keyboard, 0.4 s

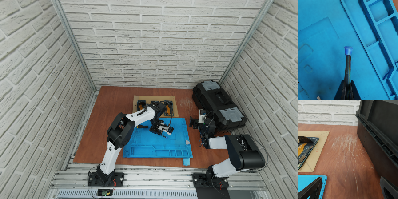R 370 806 502, 2 37 93, 100 -6 0, 94. L 88 839 393, 30 93 -21, -47 -5 -88, 9. Camera 894, 1 77 64, 100 -2 0

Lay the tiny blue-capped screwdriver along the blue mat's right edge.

L> r2 w1 x9
